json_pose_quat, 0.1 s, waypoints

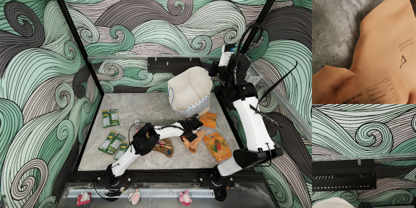R 438 -247 534, 99 2 -10, 1 -100 -5, 3. L 271 -197 47, 25 -41 -88, -85 -53 0, 30. Camera -153 60 887, 65 0 -76, 0 -100 0
{"right": {"position": [0.438, -0.247, 0.534], "rotation": [0.025, -0.742, 0.012, -0.670], "gripper": 0.003}, "left": {"position": [0.271, -0.197, 0.047], "rotation": [0.121, 0.847, -0.471, 0.217], "gripper": 0.030}}

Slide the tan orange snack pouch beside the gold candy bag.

{"right": {"rotation": [0.021, -0.742, 0.014, -0.670], "gripper": 0.000}, "left": {"position": [0.269, -0.192, 0.019], "rotation": [0.107, 0.853, -0.472, 0.195]}}
